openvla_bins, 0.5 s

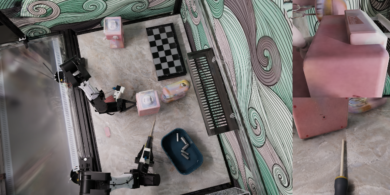R 6 277 1305, 21 -81 55, 97 22 -4, 39. L -66 37 1293, 99 -13 5, 3 -20 -98, 0. Camera 1417, 0 -24 -97

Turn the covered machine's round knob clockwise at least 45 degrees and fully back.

128 128 128 128 128 128 110 128 127 127 127 129 129 0
